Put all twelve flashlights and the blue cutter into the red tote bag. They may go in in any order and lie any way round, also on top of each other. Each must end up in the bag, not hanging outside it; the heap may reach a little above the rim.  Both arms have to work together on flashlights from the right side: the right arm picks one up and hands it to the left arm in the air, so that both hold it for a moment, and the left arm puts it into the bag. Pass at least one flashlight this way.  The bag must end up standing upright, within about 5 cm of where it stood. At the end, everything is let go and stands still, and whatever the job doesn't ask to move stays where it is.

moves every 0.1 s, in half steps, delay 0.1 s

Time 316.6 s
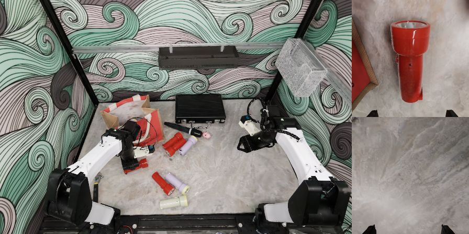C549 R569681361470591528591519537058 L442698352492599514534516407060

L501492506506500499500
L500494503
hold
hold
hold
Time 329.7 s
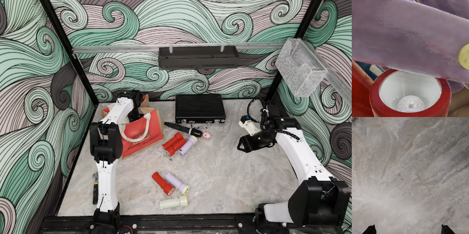C549 R569681361470591528591519537058 L443702400499600500517500599034

hold
hold
hold
L500502500499500502518
L500502500499500502518
L500502500500500500515
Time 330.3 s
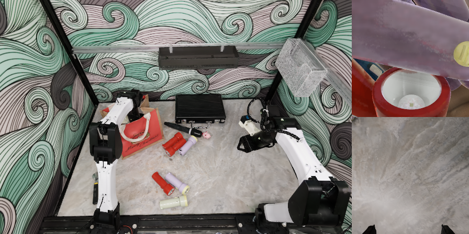C549 R569681361470591528591519537058 L442701401497600502517498599050

L508502496
L512504494496500495500
L513504492495500494500
L507490498505510504500
L502476504516518512500
L497462508523526522500
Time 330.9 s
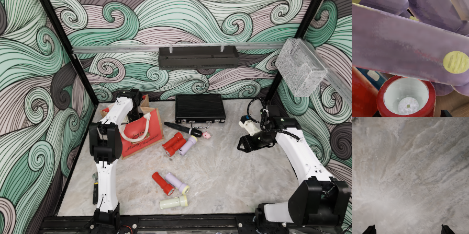C549 R569681361470591528591519537058 L441701401496600505518496598051

L491454513530532530500
L488450516531534535500
L484452515529534538500
L477444515528534540500
L475434511525534541500
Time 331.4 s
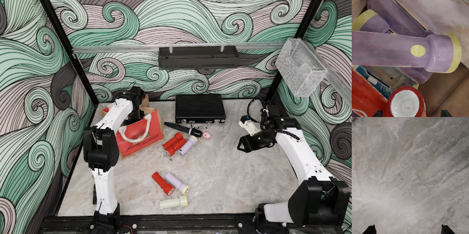C549 R569681361470591528591519537058 L440689403481595526538483591051

L470406518523536539500
L468384526522538541500
L477368521515536533500
L487358508509532529500
L508370466496528519500
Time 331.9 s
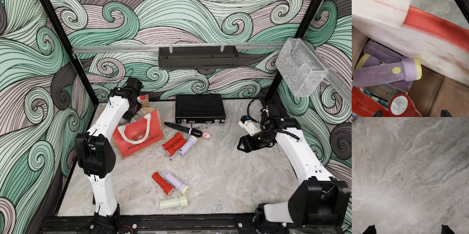C549 R569681361470591528591519537058 L436665407472585546558477578051

L527398433484526515500
L542458409470522510500
L547500403465516507500
L541528411464512506500
L541532414470508500500
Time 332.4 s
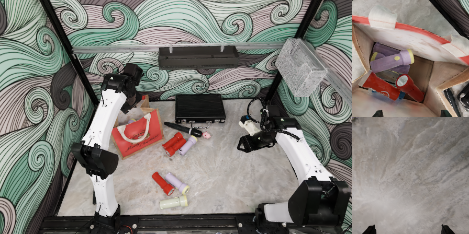C549 R569681361470591528591519537058 L443650395474586544569485571051

L542530412476506495500
L544530416480504493500
L547534423483502490500
L548544428483500490500
L547550433482500491500
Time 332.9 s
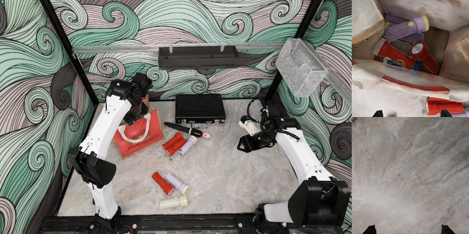C549 R569681361470591528591519537058 L451654378478592534572491569051

L547554435483500490500
L549556437484498488500
L545554441485498489500
L547554445487498488500
L547558445487498488500
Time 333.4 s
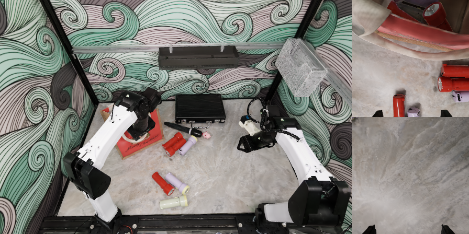C549 R569681361470591528591519537058 L459663365483595524573496569051

L545558446487498488500
L546560444487498488496
L547562445487496488500
L543562448487496488500
L543564448485496489500
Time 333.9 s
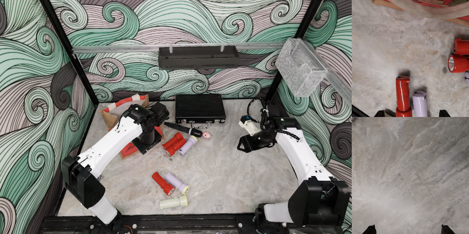C549 R569681361470591528591519537058 L466674354488598516573498568048

L543568445485496489500
L543566445485496489500
L543568445485496489500
L541564448487496488500
L537562450487496491500
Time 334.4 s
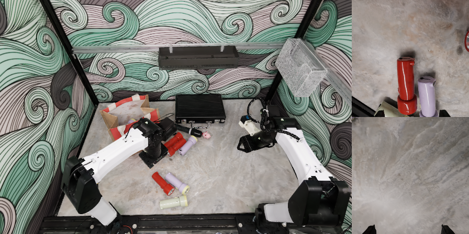C549 R569681361470591528591519537058 L472685343493599508573500568048

L530548462489496492500
L525540469490496493500
L521536471492496494500
L517536470491498496500
L516532472492498497500
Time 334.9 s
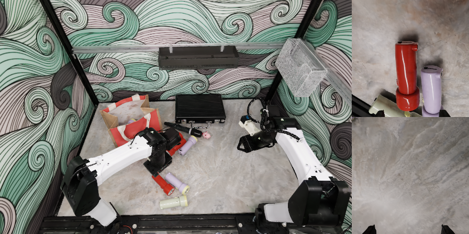C549 R569681361470591528591519537058 L477692338497600504572500569048

L512528477492498497500
L509526477494498498500
L509526477493498500500
L508526476493498500500
L507526478493498500500
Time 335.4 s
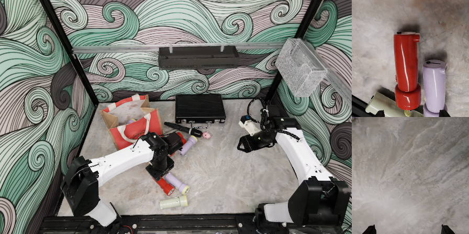C549 R569681361470591528591519537058 L479695335499600503572499569048

L503522480493498500500
L502518484493500500500
L501514486494500501500
L499512487493500502500
L498512486493500502500
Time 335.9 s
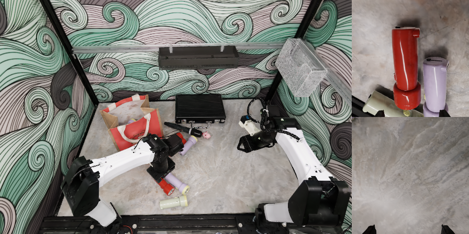C549 R569681361470591528591519537058 L480696335500600502572498570048

L498512486493500502500
L495512486495500504500
L497510490
L498506496
L498504499
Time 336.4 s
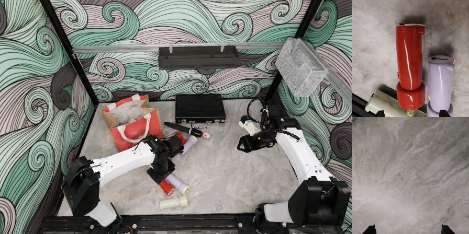C549 R569681361470591528591519537058 L480697333500600500572500570048

hold
hold
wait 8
L488526509
L477552518
L472566524
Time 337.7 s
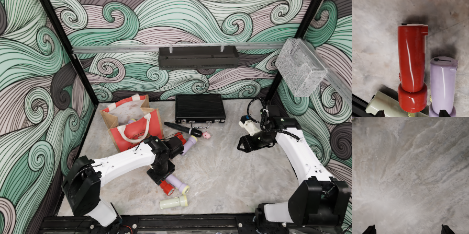C549 R569681361470591528591519537058 L477701332497600498571503570048

L484548528
L500538527506504492500
L509532524508506493500
L506536519506504495500
L504532518506504495500
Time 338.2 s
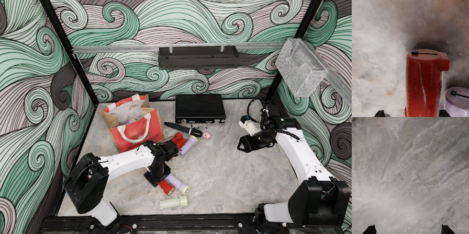C549 R569681361470591528591519537058 L474711334497600497571505570048

L504526518506502495500
L505516516505502496500
L507512515504502495500
L505512514504502495500
L502516511
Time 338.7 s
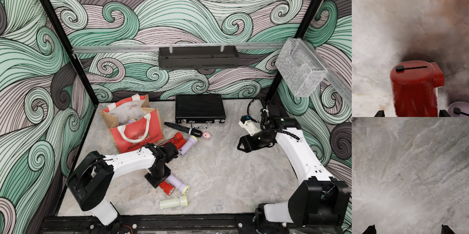C549 R569681361470591528591519537058 L474715336498600498571503570048

L503518510
L506516509
L506510509
L506504509
L504500508
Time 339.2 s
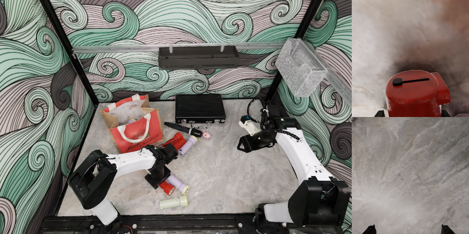C549 R569681361470591528591519537058 L474718336498600498571503570048

L504500508
L504500508
L504498505
L503498502
hold
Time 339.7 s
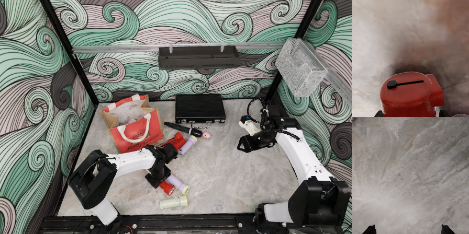C549 R569681361470591528591519537058 L474718336499600499572501570048

hold
L502498501500500500470
L502500501502500501470
L502500501502500501482
L502500501502500501483
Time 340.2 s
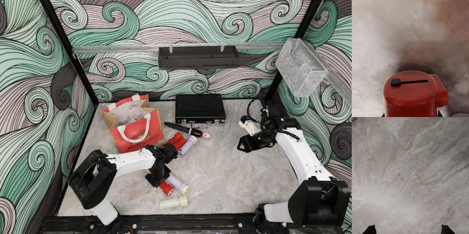C549 R569681361470591528591519537058 L474718337499600499572501570036

L500500500502500501483
L499464502
L499428502
L495384514504502501490
L491356523510504500490
L476348532512506504490
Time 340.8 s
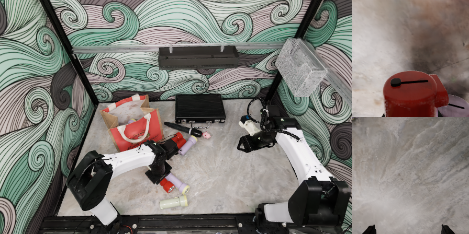C549 R569681361470591528591519537058 L476706339501600501572498569036

L460356535513508509490
L448368541514510515490
L444372546517512517490
L443376555520516517490
L442382562521516518490
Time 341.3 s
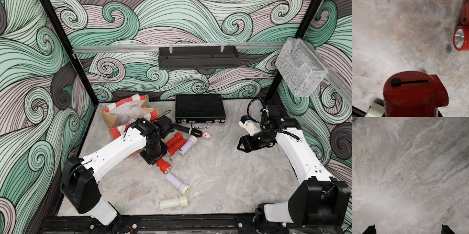C549 R569681361470591528591519537058 L472679351500599514574491566036

L441394571522518521490
L443400575522518524490
L443402582525520523490
L442400586527520525490
L441402588528520526490
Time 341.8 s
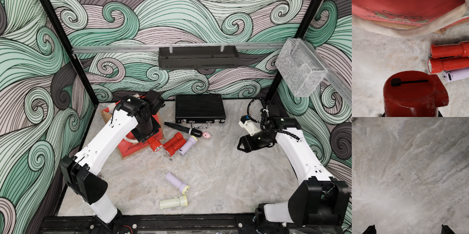C549 R569681361470591528591519537058 L463658368494595530580487558036

L442404589528520526490
L457438558520516520490
L472466529511512515490
L484488505503508512490
L492490504504504508490
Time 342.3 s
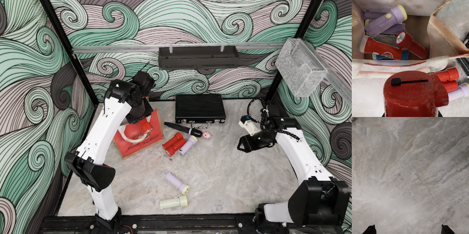C549 R569681361470591528591519537058 L457648378488591541586489550036

L492488507506502505490
L494486508508500503490
L497486508506500502490
L498488506507500500490
L499492504
